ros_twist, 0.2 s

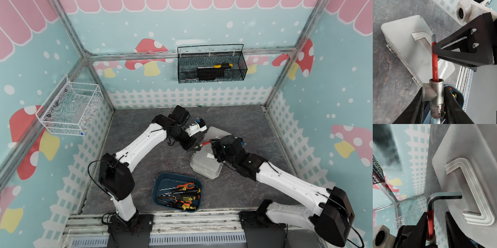R 302 -92 203, 76 35 -54, -50 -20 -84, 32. L 289 -9 210, -3 -64 -77, -86 -37 34, 36. Camera -109 42 890, 62 -1 -79, -3 -100 -1

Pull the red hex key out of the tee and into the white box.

right_twist: {linear: {x: 0.025, y: 0.015, z: -0.018}, angular: {x: 0.00, y: 0.02, z: -0.02}}
right_gripper: {position: 0.032}
left_twist: {linear: {x: 0.000, y: 0.000, z: 0.000}, angular: {x: 0.01, y: 0.00, z: 0.01}}
left_gripper: {position: 0.000}
